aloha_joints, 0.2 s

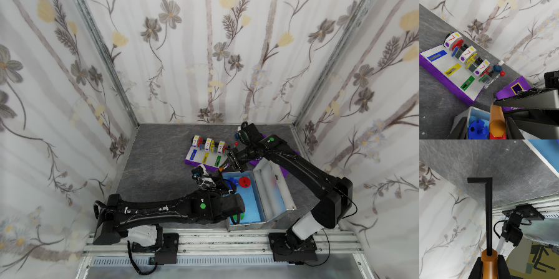R joints 36 92 88 -56 -41 94, 242 7 257, -9 75 -66, -76 -48 -44, 15. L joints -82 77 66 -48 -66 -95, 197 45 282, 94 -7 -32, 14 -81 57, 38. Camera -127 73 901, 63 -1 -77, -1 -100 1
[-1.428, 1.343, 1.148, -0.840, -1.157, -1.661, 0.39, 0.621, 1.602, 1.538, -0.973, -0.717, 1.639, 0.16]

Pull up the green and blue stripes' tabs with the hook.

[-1.395, 1.332, 1.132, -0.740, -1.100, -1.593, 0.39, 0.621, 1.602, 1.538, -0.973, -0.717, 1.639, 0.00]
